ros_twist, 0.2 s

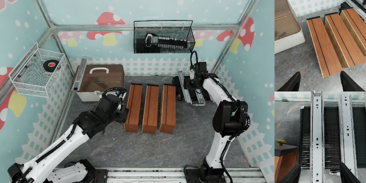R 514 -303 148, 55 -1 -84, 1 -100 2, 66. L 265 131 247, 69 -30 -66, -40 -92 0, 66. Camera -127 57 873, 63 -1 -78, 0 -100 1

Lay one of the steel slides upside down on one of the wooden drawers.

right_twist: {linear: {x: -0.002, y: 0.003, z: 0.000}, angular: {x: 0.01, y: 0.01, z: 0.01}}
right_gripper: {position: 0.066}
left_twist: {linear: {x: 0.003, y: 0.001, z: 0.001}, angular: {x: 0.00, y: -0.01, z: 0.00}}
left_gripper: {position: 0.066}
